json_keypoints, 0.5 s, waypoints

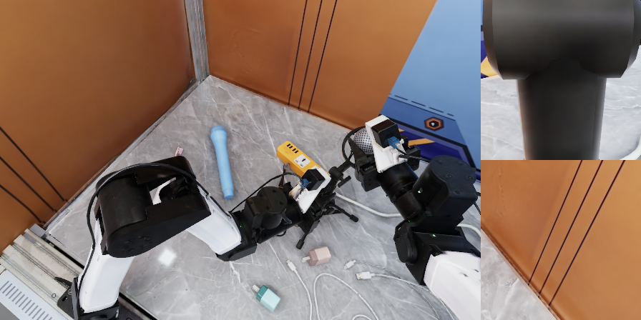R 499 -2 256, 70 71 -9, 69 -63 37, 51. L 436 19 119, 87 -48 -10, -48 -88 2, 19. Camera 42 7 709, 51 30 -80, 51 -86 0
{"right": {"points": [415.8, -87.9, 266.3, 475.2, 19.6, 242.8, 523.6, -24.6, 269.1]}, "left": {"points": [331.9, 77.1, 130.6, 426.8, 2.0, 119.2, 445.8, 36.3, 118.6]}}

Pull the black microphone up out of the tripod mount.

{"right": {"points": [407.1, -83.3, 292.3, 479.1, 13.4, 281.7, 499.9, -5.6, 293.7]}, "left": {"points": [324.7, 81.6, 108.9, 423.7, 16.1, 88.4, 433.3, 33.7, 88.4]}}
